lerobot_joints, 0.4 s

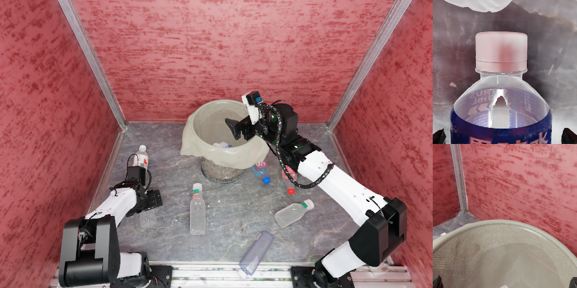R joints 31 91 84 -2 -8 -5, 427 -19 373, 76 62 -18, 64 -77 8, 89. L joints 6 79 37 -34 -3 -14, 249 338 31, 23 7 -97, 34 -94 1, 89. Camera -112 55 880, 63 0 -78, 1 -100 0
{"right_j1.pos": 31.4, "right_j2.pos": 91.4, "right_j3.pos": 83.7, "right_j4.pos": -2.2, "right_j5.pos": -8.5, "right_j6.pos": -5.4, "right_grip.pos": 99, "left_j1.pos": 6.0, "left_j2.pos": 78.9, "left_j3.pos": 37.3, "left_j4.pos": -34.0, "left_j5.pos": -2.6, "left_j6.pos": -14.4, "left_grip.pos": 99}

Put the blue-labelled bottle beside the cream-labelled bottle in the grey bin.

{"right_j1.pos": 27.2, "right_j2.pos": 83.6, "right_j3.pos": 84.0, "right_j4.pos": -23.9, "right_j5.pos": -19.4, "right_j6.pos": -20.3, "right_grip.pos": 100, "left_j1.pos": 6.3, "left_j2.pos": 79.9, "left_j3.pos": 36.1, "left_j4.pos": -30.3, "left_j5.pos": -3.2, "left_j6.pos": -14.0, "left_grip.pos": 20}
